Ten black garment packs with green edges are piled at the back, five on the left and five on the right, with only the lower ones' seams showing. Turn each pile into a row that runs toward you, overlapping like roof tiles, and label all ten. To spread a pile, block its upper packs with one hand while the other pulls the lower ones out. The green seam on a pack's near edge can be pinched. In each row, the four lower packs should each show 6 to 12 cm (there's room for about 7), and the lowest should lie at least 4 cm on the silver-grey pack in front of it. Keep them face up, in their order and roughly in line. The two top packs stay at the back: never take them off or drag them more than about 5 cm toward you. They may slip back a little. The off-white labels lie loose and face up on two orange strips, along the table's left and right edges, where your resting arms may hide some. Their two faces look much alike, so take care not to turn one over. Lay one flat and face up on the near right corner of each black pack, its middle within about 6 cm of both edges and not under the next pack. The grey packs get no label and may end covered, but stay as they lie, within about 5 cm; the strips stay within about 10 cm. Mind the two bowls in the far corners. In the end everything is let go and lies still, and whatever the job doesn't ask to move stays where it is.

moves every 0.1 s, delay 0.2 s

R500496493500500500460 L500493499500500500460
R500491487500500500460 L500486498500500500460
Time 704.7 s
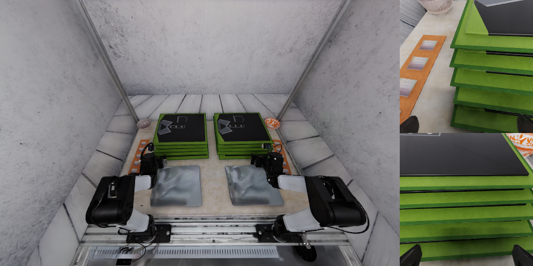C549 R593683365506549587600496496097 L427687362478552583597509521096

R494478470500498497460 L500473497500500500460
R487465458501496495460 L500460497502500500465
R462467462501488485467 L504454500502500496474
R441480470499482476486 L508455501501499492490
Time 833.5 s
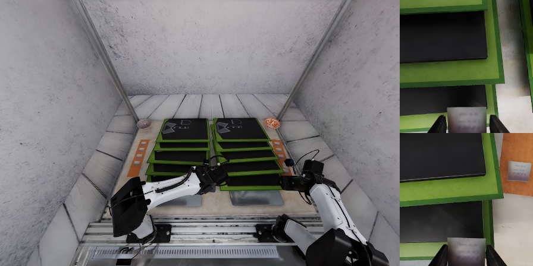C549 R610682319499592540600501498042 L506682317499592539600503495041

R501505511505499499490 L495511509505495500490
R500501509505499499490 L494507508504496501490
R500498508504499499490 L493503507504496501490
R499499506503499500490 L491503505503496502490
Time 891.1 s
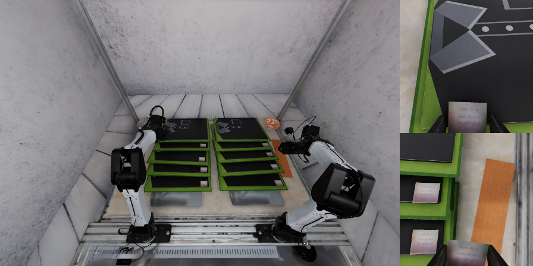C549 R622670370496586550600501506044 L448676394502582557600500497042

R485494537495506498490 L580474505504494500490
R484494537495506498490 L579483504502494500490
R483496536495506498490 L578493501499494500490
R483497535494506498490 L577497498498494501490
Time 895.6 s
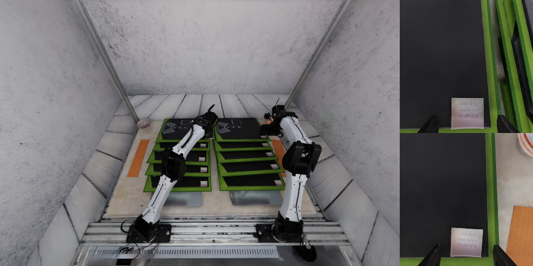C549 R609675400501594534600499500056 L507677397499587549600501500056

hold
R500492499503500500500 L500492498503500499500
R500485498507500500500 L499485496506500499500
R501470484510500500500 L499468482510500499500
R501451472515500500500 L501441474517500497500
R502439459517500500500 L504433457517500497500
R504439452518500500500 L509432450518500495500
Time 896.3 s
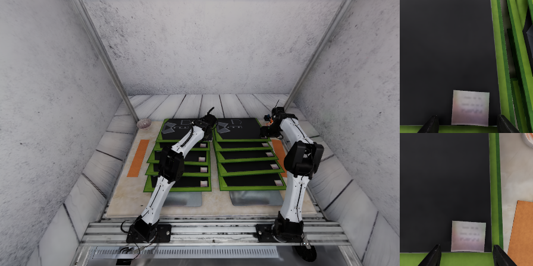C549 R609676395501594533600499500056 L504679392496587548600505501056

R505451448515499500500 L509443447515499494500
R504464447511499500500 L504455445512498495500
R501476460508498500500 L501468458509497496500
R500483472506497500500 L498475470507497496500
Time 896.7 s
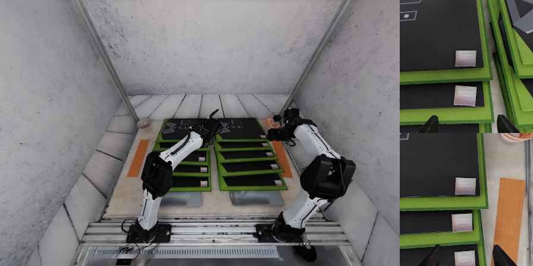C549 R609659377502589545600498498056 L506662374498581558600504498056

R499491487505497500500 L497482486506497496500
R499497494503498501500 L496488493504497497500
R498499498503498501500 L496490498504497497500
R499497499503498501500 L497490498503498497500
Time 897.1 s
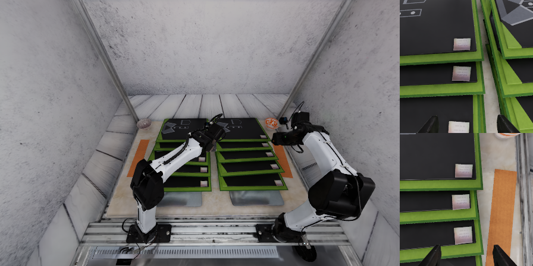C549 R610654368503588548600498498056 L507657365499578562600503498056

R499497499503498500500 L497490498503498497500
R499497499503498500500 L497491498503498497500
R499496499503499500500 L498490498503499498500
R500495500 L499491500502499498500
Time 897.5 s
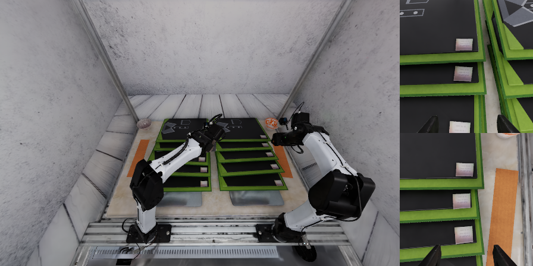C549 R610654368502588548600498499056 L507657365498578563600503499056

R500496501 L500495500
hold
hold
R500502500
